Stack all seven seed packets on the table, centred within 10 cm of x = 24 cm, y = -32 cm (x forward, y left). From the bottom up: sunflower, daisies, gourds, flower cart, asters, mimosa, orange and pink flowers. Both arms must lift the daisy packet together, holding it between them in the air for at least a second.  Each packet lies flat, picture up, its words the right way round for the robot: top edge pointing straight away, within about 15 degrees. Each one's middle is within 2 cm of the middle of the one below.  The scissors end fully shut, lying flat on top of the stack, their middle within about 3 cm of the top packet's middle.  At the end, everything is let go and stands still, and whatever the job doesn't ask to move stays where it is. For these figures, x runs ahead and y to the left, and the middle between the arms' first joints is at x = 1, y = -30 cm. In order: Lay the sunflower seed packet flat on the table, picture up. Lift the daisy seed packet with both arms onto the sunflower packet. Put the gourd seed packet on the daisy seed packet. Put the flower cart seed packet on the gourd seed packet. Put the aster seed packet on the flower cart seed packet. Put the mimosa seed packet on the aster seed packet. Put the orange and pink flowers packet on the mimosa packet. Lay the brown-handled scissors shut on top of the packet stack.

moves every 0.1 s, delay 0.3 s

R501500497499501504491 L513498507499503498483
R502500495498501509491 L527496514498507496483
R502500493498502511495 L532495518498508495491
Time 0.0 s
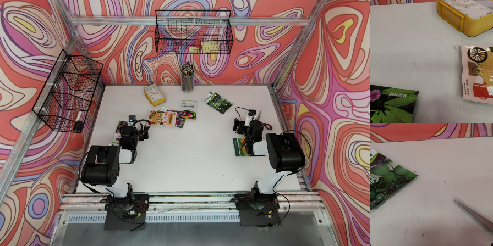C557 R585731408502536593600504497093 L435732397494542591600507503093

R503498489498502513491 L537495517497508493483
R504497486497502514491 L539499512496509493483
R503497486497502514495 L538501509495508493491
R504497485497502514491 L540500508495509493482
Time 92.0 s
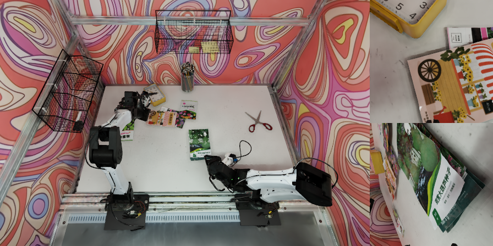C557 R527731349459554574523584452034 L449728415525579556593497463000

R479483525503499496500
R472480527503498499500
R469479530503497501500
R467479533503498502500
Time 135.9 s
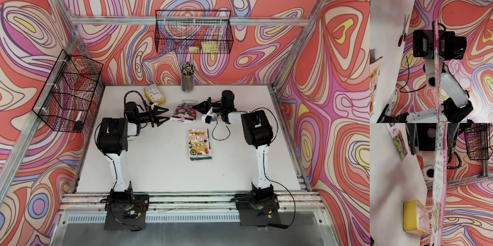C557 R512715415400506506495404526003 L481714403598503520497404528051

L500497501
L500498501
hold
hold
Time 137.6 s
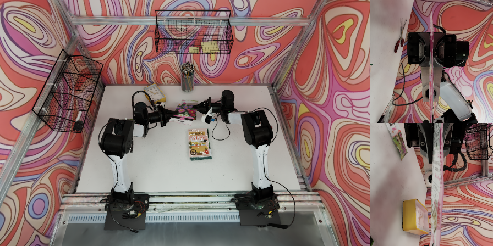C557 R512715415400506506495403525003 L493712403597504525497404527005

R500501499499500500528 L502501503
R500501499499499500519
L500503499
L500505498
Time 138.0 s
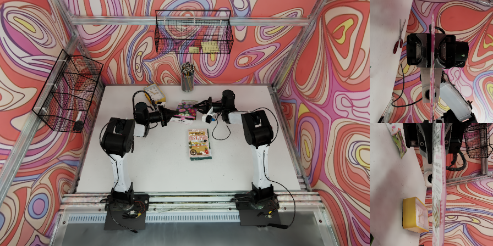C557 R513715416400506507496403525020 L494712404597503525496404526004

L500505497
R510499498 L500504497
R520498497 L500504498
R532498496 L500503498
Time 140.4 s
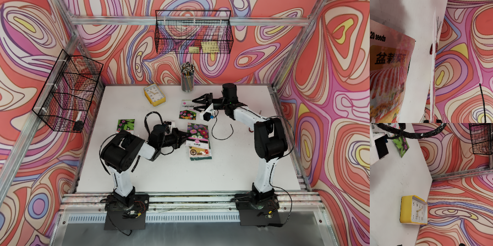C557 R512699408404523516483406530045 L510727379588525540517404521004

R494472495506503498500 L501493496506495502497
R494473494506502499500 L501493496506495502497
R495473495506502499500 L500493497505495502497
R497474496506501500500 L499491499505496501497
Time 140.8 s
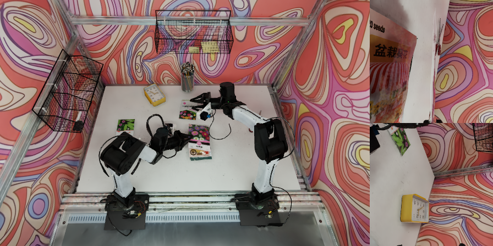C557 R509697407405526519480407531045 L512727376586527544521404518004

R498475497506501500500 L498489501505497500497
R499475496506500501500 L497491501504498499497
R499476496507500501500 L498492500503498499497
R499476496507500501500 L498491500503499499497
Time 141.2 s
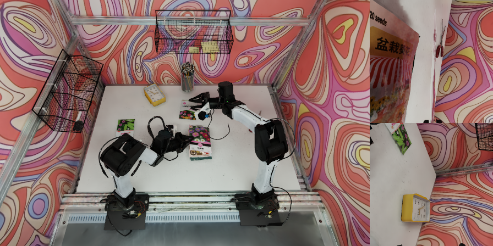C557 R508696407406529520479408532045 L513728375584528546523404517004

R499476496507500502500 L498490500504499499497
R499478496507499502500 L499491500503499499497
R499485498505500501500 L500493500
R499494500503500500500 L500497500
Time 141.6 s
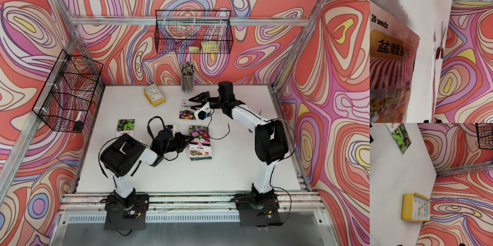C557 R508695407407529521479408532045 L512728375583528548523404516004

hold
R500502501
R500502501
R500502501
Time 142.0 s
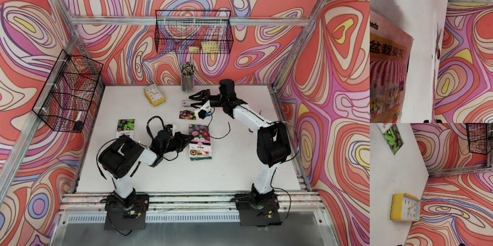C557 R508690406406527522480406527045 L512726375583526549522404515004

R500502501
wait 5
L500509502502501499497
L500517504504501497497
R500502500 L499526502501501499497
R500502500 L498529499497501502497
R500502500 L499516500495501507517
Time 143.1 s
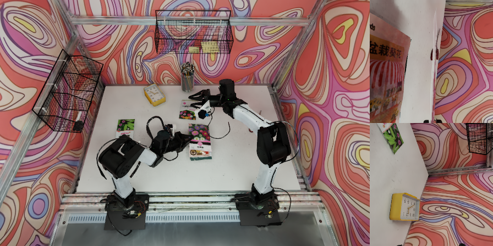C557 R508690406406527522480406526045 L512726376584524549521403512004

R500502500 L501509502493501511517
R500502500 L501511502490501516513
L501510503488500519500
L500517501486500522511
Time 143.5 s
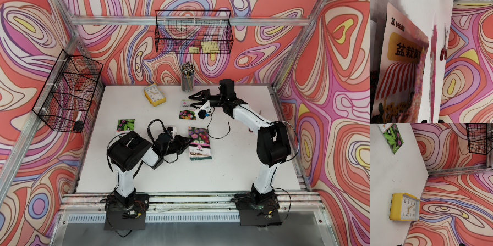C557 R508690406406527522480406526045 L512733375583528548524404515013

R500502500 L497524497483499524511
L488526489485500520506
L477523483489500514500
L469517479492500509500
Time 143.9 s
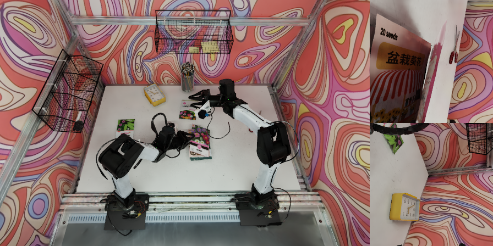C557 R508690406406527522480406526045 L513731378578541546536409520027

L465512477494500506500
L469497482495499504500
L475484485496500503500
R495503499 L480476498497499507493
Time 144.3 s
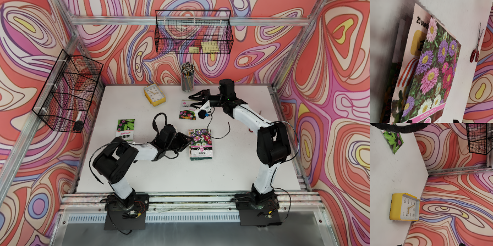C557 R508690406406527522480406526045 L509734373573554543547416526030

R489504498500501498500 L479478509496496512493
R485505497500502497500 L478481517495494516495
R483508494500503496500 L471485520495492520492
R484510493500504495500 L462490518495490524492
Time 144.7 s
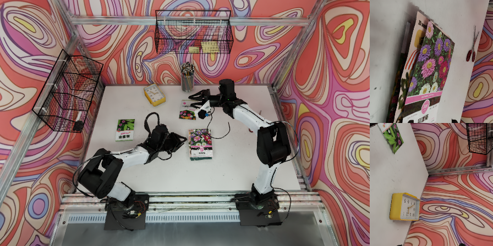C557 R507690406406527522479406526045 L501726371571554545548416525026

R490510495500504496500 L466499510494492521500
R491513493500504495500 L462501508493492522493
R490515492500505495500 L457501508493492524493
R492511492501505496500 L463500508494493520500
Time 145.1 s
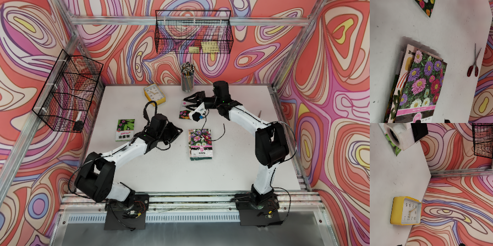C557 R501691404408530524476406525045 L496717379559562551557423528016

R487510490502504497500 L460500509493494520491
R485507490503505498500 L456506508491494522492
R487503491503505499500 L459507508491495520500
R483503491503505499500 L457509509490495521500
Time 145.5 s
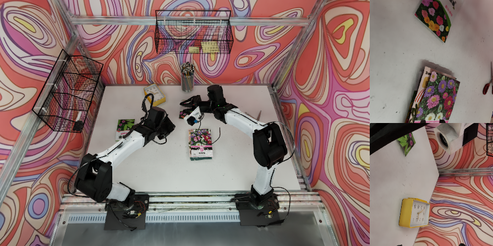C557 R497697401410536526471408527045 L487713384544571554567434533004

R481503492504506499500 L455510509489496522500
R481502494504506499500 L456510509489496521500
R477507492503506499500 L454510510489497520500
R474511494503506499500 L453511510488497520500
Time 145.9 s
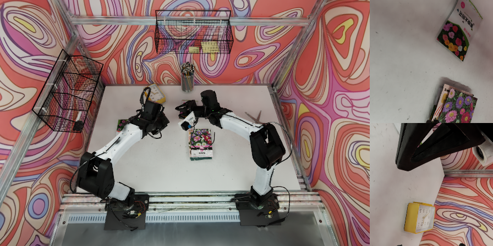C557 R491701398412538529469409526045 L476711388529579554575446538000

R472515494502506498500 L453511512487497520500
R468519493501506498500 L452512513486498520500
R466516494502505499500 L452513512486499519500
R463509495503505500500 L451514511485499519500
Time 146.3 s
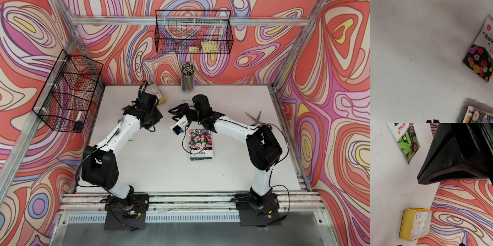C557 R483702393414539533467408524045 L464711395513585550581462543000

R474499500504504502500 L463513504487499515500
R473496500504504503500 L464513503486499514500
R470498499504505503500 L463513504486500514500
R461503497504504502500 L455514510485499515500
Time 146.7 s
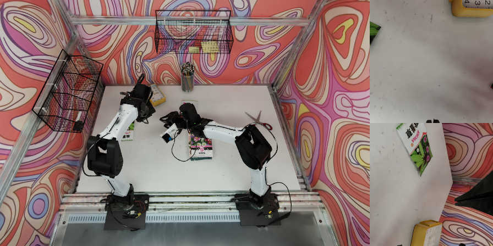C557 R472711388417544534463411525045 L451712402499590544585478547000

R467503495503503502500 L461514506486499513500
R468505495503504502500 L461517503484499513500
R469504497503505502500 L461517502483500513500
R464503497504505503500 L457518505483500514500
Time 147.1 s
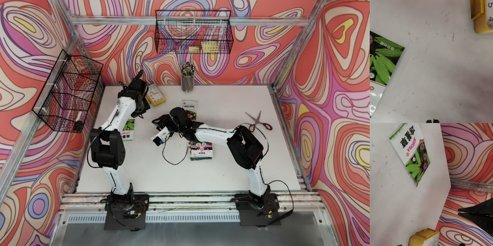C557 R462714386418543536463410523045 L441714408488592538587491549000

R468502495503504503500 L462518500484499512500
R474503495503504502500 L466520495484500511500
R480502498503505503500 L471519492484500510500
R482501500503505503500 L473519492486500509500
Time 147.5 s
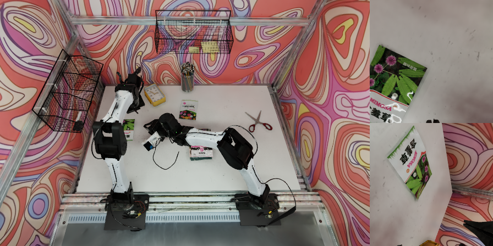C557 R451718383419544538461410521045 L431716413479593531587504549000

R484501499502504503500 L474519492486499508500
R486499499502503503500 L477518490487499506500
R488497500502503503500 L480515492489499505500
R489496501502502504500 L483514491489499505500
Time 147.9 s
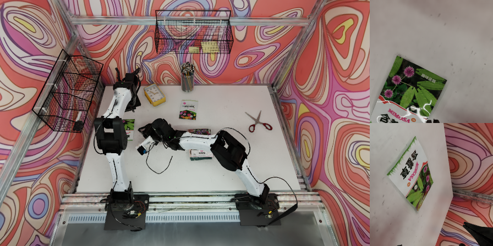C557 R445721380420544541461410521045 L424720415472593524587514547000

R489496501502502504500 L484513491490499505500
R489497500502502503500 L484513492490498505500
R489497499501502503500 L484514491490498505500
R490496499501501503500 L485513491490498504500
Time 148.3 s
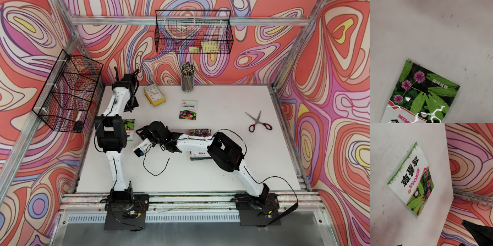C557 R442723379421544542461410520045 L421722415469593520587519546000

R493496500501501503500 L488512490491498503500
R496496502501501503500 L490510490492498503500
R497496502501501503500 L491509490492498502500
R496496502501501503500 L492509490492498502500
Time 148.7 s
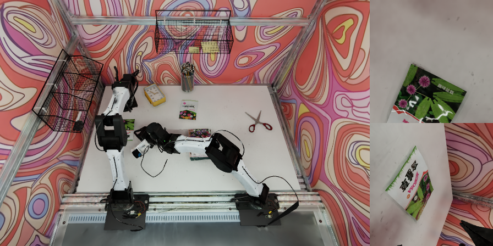C557 R440724378421543543461410520045 L418724416467593518587522545000

R496496502501501503500 L492509490492497502500
R497496502 L493509490493498502500
R497496501 L495506491495498501500
R498495500 L498502494
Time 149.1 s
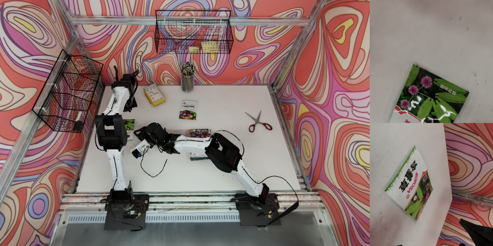C557 R440724378421543543462410519045 L418724416466593517586524545000

R498496500 L499501497
hold
hold
hold
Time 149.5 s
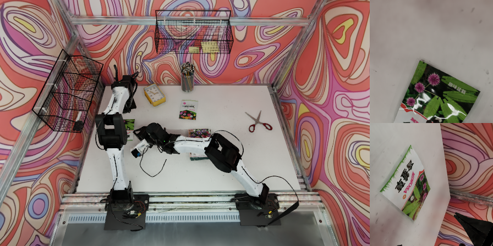C557 R439723378420541544464409519045 L416726414465593512585527544000

hold
hold
hold
hold
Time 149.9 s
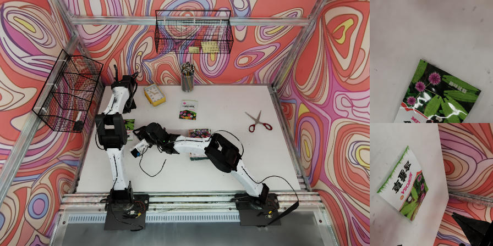C557 R439722378420540544464409519045 L416726413464593511585527545000

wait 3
R495515502 L498515500
R490528505499501500500 L495530501
R490527504 L495529502
R491528504 L494529505
R490519504501501501500 L495526509503502500500
R487511505502501503500 L496526508503502500500
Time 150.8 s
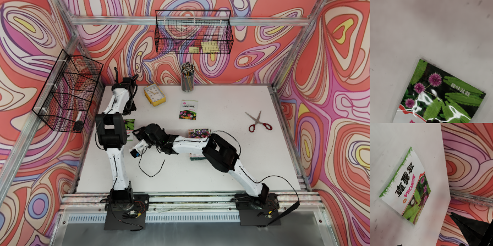C557 R437727379420541544464409519045 L415731412464593509585528545000

R489507504502501503500 L497522508
R492508502 L499518508
R494507502 L500515507
R495506503 L501513505
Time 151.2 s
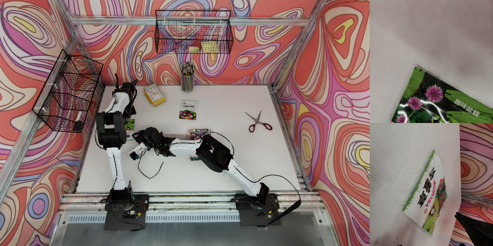C557 R434736381421543545463410520045 L413739412464593509584528546000

R495506503 L501513503
R496506502 L501513503
R496505502 L501512502
R496505502 L501512502
